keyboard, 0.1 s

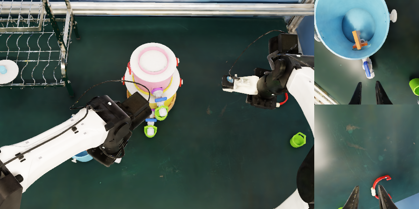R 307 751 393, -10 97 23, 15 -22 96, 31. L -90 780 231, -11 99 4, 53 2 85, 21. Camera 866, 4 90 43, 100 -5 0

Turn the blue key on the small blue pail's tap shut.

R> d12 f3 w5 k1 l1
